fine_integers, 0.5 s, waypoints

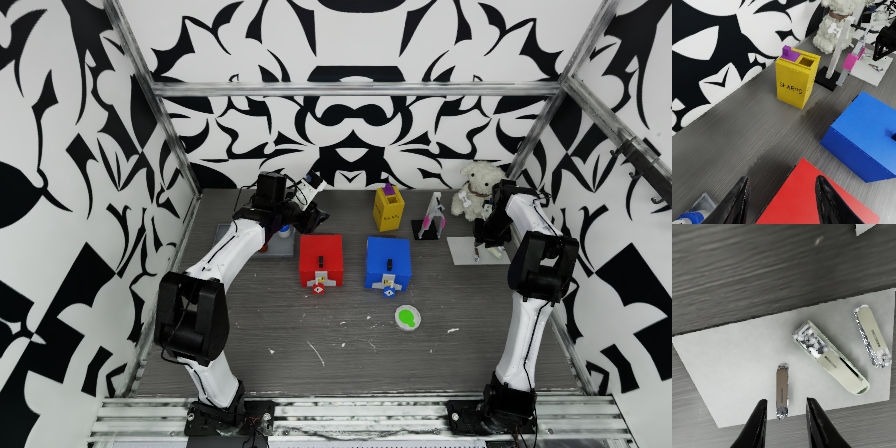R 477 -410 48, 11 -2 -99, -19 -98 0, 26. L 460 107 221, 55 -65 -53, -76 -65 0, 46. Camera -128 72 892, 63 -1 -78, -1 -100 1
47651,-40995,4775,31079,-3041,1723,2640,46025,10665,22122,22140,-10224,12261,4594

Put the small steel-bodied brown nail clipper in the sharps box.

47507,-40647,1830,31144,-3214,1305,2524,45995,10661,22123,22135,-10225,12247,4594
